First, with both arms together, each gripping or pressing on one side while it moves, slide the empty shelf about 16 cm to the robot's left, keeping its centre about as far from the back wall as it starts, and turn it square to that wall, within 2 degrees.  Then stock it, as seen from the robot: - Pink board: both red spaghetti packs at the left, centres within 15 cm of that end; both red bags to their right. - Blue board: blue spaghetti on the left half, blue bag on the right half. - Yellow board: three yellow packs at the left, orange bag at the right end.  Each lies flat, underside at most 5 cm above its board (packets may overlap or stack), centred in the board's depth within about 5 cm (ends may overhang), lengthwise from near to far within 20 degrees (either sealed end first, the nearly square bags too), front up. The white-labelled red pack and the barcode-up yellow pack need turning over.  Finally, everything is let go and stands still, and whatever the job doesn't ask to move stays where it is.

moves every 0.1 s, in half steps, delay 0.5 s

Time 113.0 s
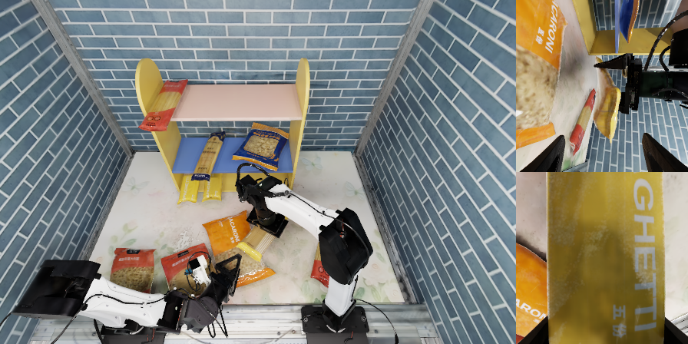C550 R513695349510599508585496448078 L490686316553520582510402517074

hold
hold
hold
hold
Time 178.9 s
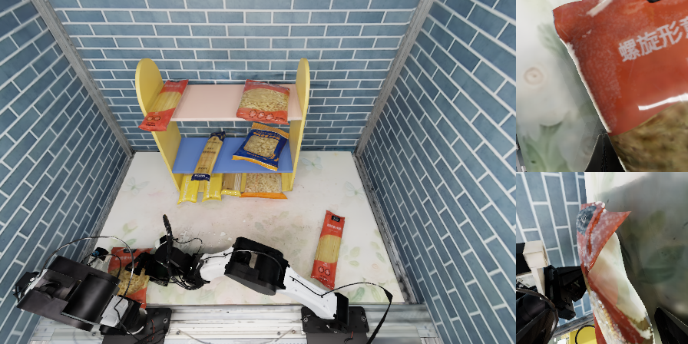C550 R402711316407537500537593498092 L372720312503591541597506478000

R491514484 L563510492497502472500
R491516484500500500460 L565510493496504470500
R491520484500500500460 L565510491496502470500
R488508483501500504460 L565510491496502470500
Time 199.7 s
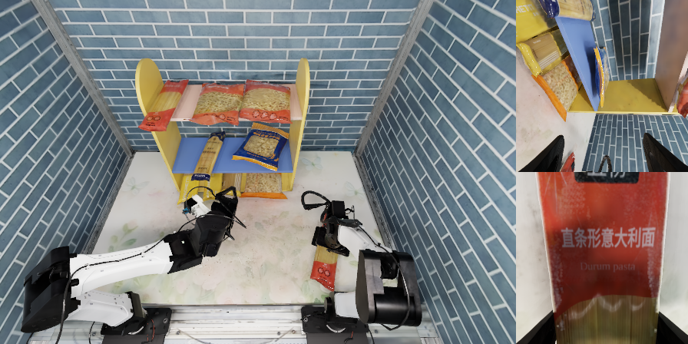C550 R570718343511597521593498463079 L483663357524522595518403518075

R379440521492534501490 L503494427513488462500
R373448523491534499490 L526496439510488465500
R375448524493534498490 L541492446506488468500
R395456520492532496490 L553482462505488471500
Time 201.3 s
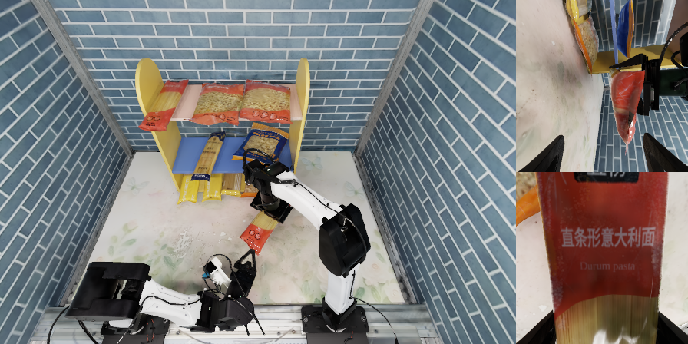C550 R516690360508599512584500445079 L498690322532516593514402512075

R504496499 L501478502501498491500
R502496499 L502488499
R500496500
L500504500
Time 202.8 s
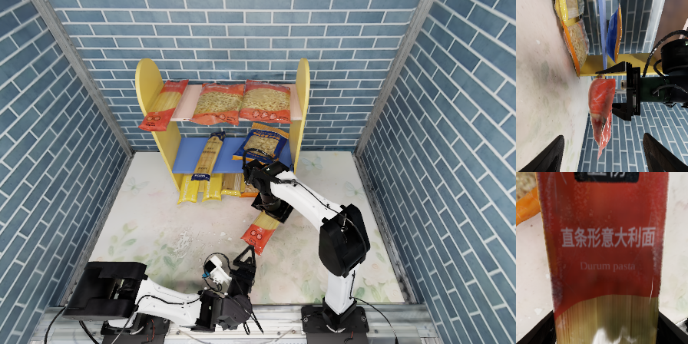C550 R518689359512598512583496445079 L499683324529510595504400509075

L516514518499504503460
L509516508499502503460
L506512504499502503460
L505512503498502501463
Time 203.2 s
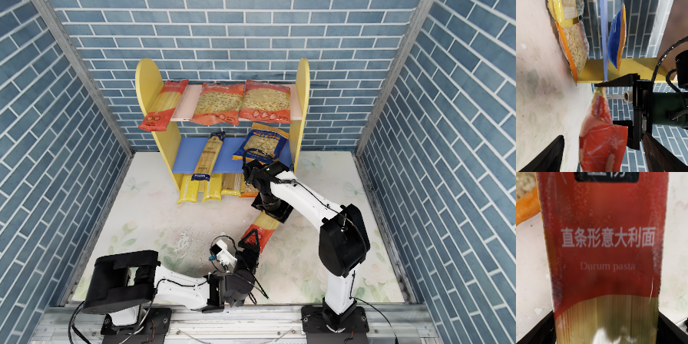C550 R518689359512598512583496445079 L502684338527511596503401510075

L505508503499502498472
R501506497 L504508501501502502476
R501506497 L504508501501502502477
R501506497 L504508501501502502477
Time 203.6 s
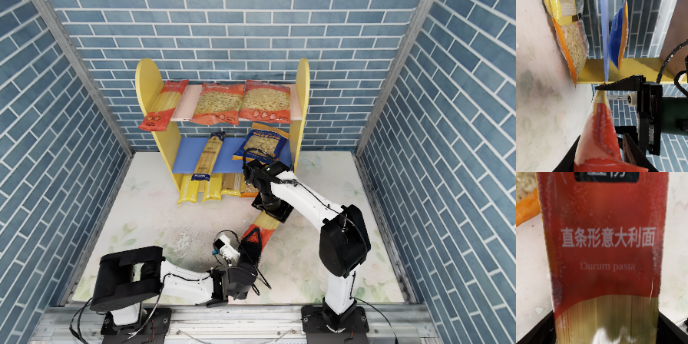C550 R518688359512598513583497445079 L503685341528511595504401511032

R501504497497502497514 L503508501
R503502497499502496514 L503508501
R508478497502500493512 L503508501
R509460497503500491500 L503492501499500492490
R521436493506498485500 L503470503502498480490
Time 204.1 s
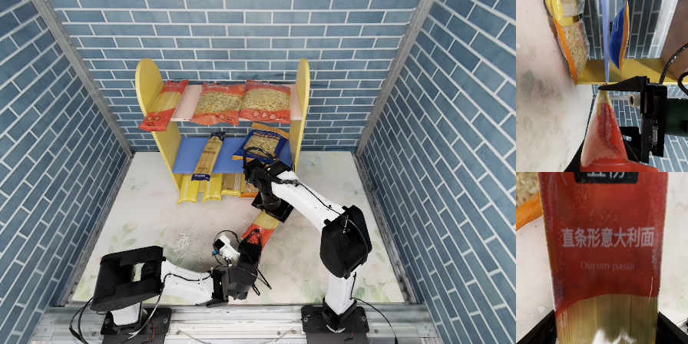C550 R518687359511598514583498445079 L503685341527511595503401511024

R532424489509494482500 L501462504503496478490
R570440477506486481500 L494452502504494482490
R603456468504480482500 L489442499506492485490
R631468463503474484500 L473406496508490487490
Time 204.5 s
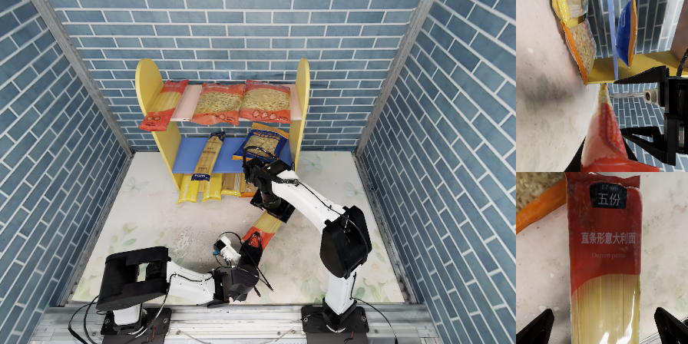C550 R518685360512598515584498445092 L503691340528516595514402512024

R649474465503472484500 L460372494511486490490
R642478472506470487500 L446332489514482491490
R631478476509466489500 L438314485516478491490
R606490490511464490500 L436308483515478493490
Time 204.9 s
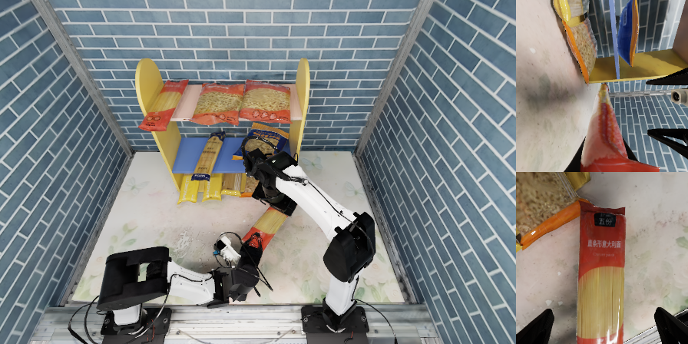C550 R521672359514596523586500449092 L503691340529516595514402512024

R583498504515462493500 L438306485515480493490
R550518523515460495500 L437308483515482495490
R530530539518460496500 L437312481514484497490
R501542554523458499500 L436316479513484500490
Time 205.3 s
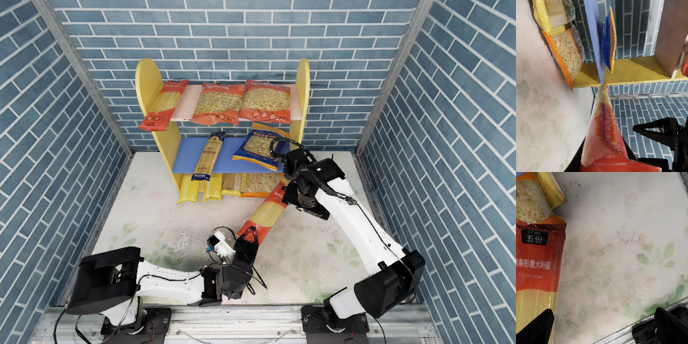C550 R546663351516594530590499457092 L499675339526510596511401508024

R487548563527458499500 L438316478513488500490
R477550571530458501500 L439324482513490500490
R476546573532458502500 L443334487513492500490
R477538571530464503500 L449356504511494501490
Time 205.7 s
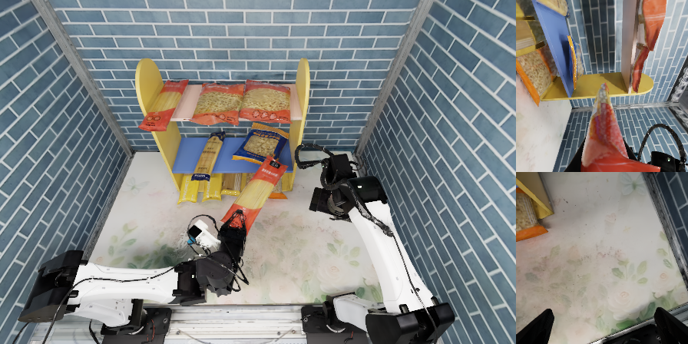C550 R562661348516590540595498468092 L490645337518501598504400500024

R479532564528468503500 L454372520511498501490
R482518554522476503500 L458400544511500503490
R487514542518484504500 L458424564511498507490
R490508533512490504500 L463452586509500510490
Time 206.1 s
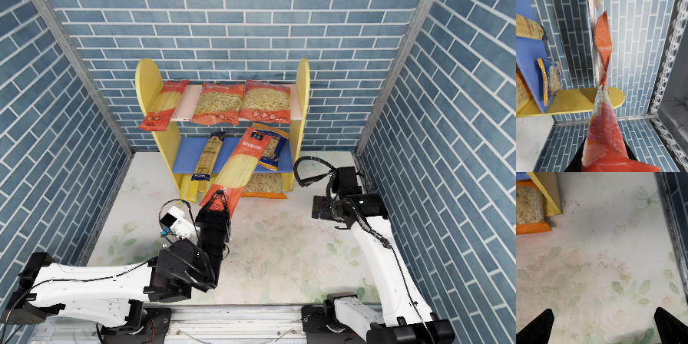C550 R563669351510586550599497485092 L481619335507495600501400495024

R493510523508494506500 L473468597507506508490
R494508521506496504500 L479480608506510506490
R496510518504498505500 L482484611505512503490
R496510518504498505500 L486490616503510501490
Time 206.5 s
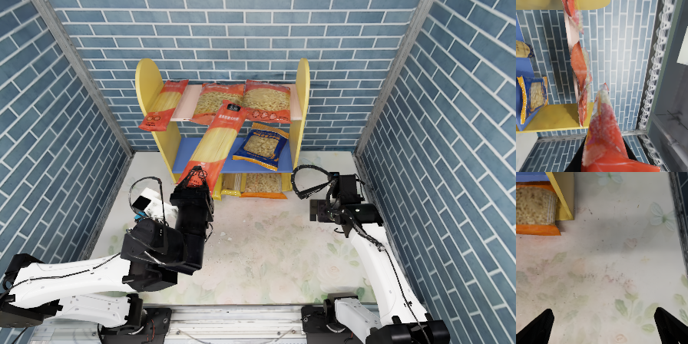C550 R562674356503581558600497498092 L470602339495493600497400493024

R494510519504498507500 L489494620503510501490
R495512516504498505500 L490498617502510499490
R496510512 L485496614501508496490
R497506509 L487498606501510491490
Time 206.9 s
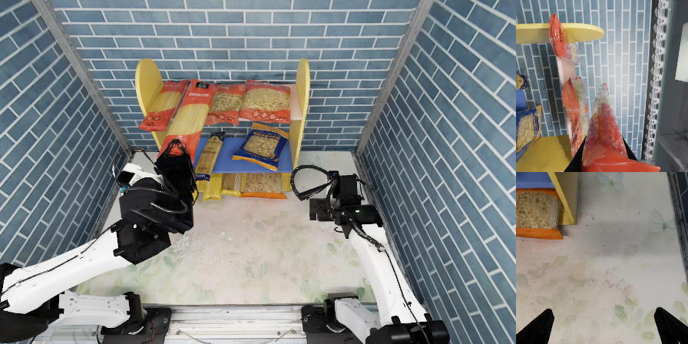C550 R561673358503580560600497500092 L456598355480491598501400491024

R500502506 L489498601504510488490
L496508590504512486490
L502514583503514484490
L507514571503514484490
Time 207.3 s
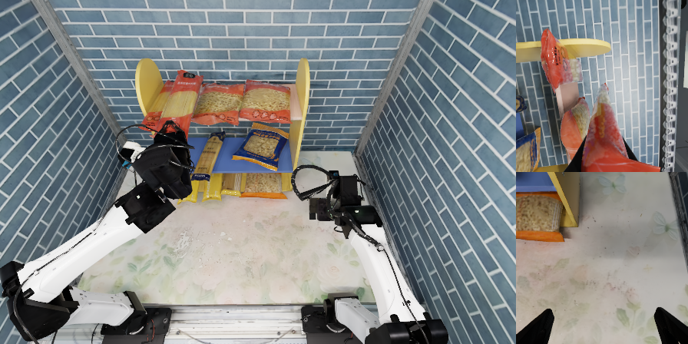C550 R561674359501579562600498501092 L448602375472493596505400495024

L506510561505512484490
L501514548504508486490
L501530546499506490490
L502532537497504491490
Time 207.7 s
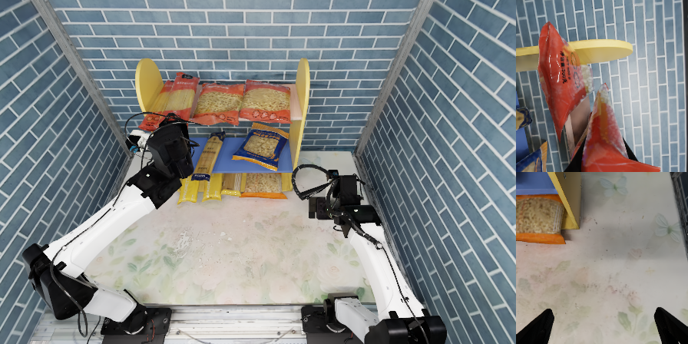C550 R561675360500578562600499501092 L443610392469499595507400502024

L502534533494502494490
L501534527492502496490
L502534525493502498490
L501532523491502499490
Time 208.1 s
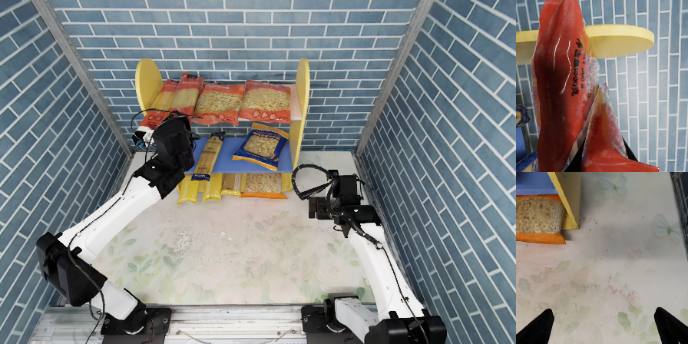C550 R561675360500578562600499501092 L443613400472501596502400501023

L501532523491502499490
L501534523491502499490
L501532523492502501490
L500532519492502501490
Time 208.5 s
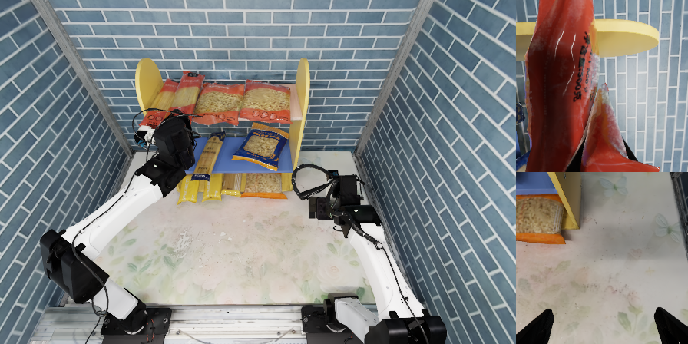C550 R561675360500578562600499501092 L443613402472500596500400500023

L501532515491500503490
L499530511491500503490
L499530509491498503490
L500530506491498503490
L500528506491498505490
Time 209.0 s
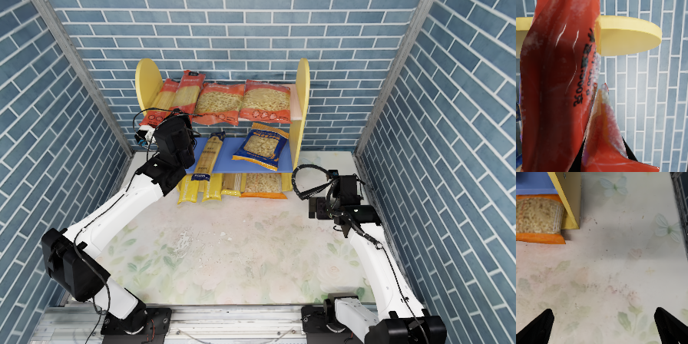C550 R561675360500578562600499501092 L443613403473499596498400499023

L500528506489498506490
L499528504489498506490
L499528504489498506490
L499528504489498506490
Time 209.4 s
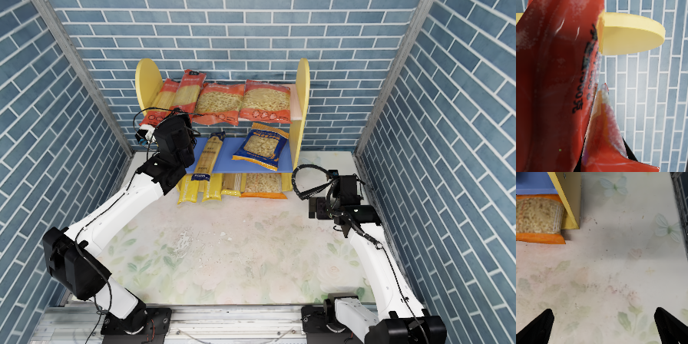C550 R561675360500578562600499501092 L443613404474499596497400499023

L499528504489498506490
L499528503489498506540
L499528503489498506540
L501530502490498508532
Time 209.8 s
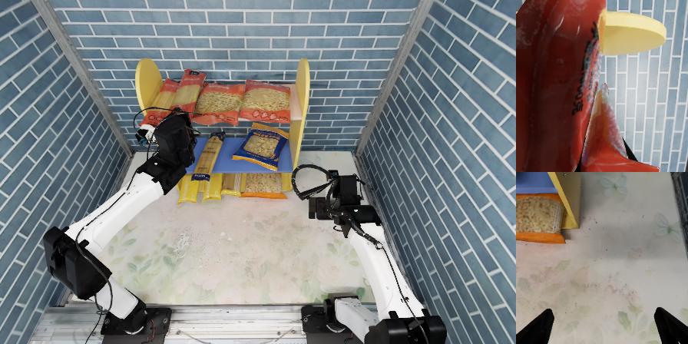C550 R561675360500578562600499501092 L443613404474500596497400499023

L506512494494500508500
L507502489498502507500
L505500490498502507500
L503498491
